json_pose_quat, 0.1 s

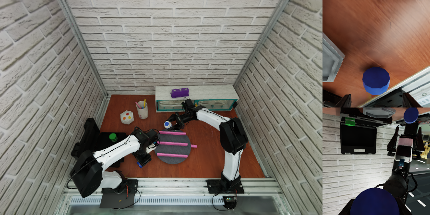R 300 24 183, -36 92 -17, -92 -38 -10, 44. L 128 186 76, -9 10 -99, -73 -68 0, 63. Camera -117 65 879, 63 0 -78, 0 -100 0
{"right": {"position": [0.300, 0.024, 0.183], "rotation": [0.390, -0.651, 0.399, 0.515], "gripper": 0.044}, "left": {"position": [0.128, 0.186, 0.076], "rotation": [0.028, -0.916, 0.396, 0.060], "gripper": 0.063}}

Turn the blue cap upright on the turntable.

{"right": {"position": [0.299, 0.024, 0.186], "rotation": [0.393, -0.652, 0.397, 0.512], "gripper": 0.039}, "left": {"position": [0.121, 0.192, 0.074], "rotation": [0.031, -0.913, 0.399, 0.079], "gripper": 0.064}}
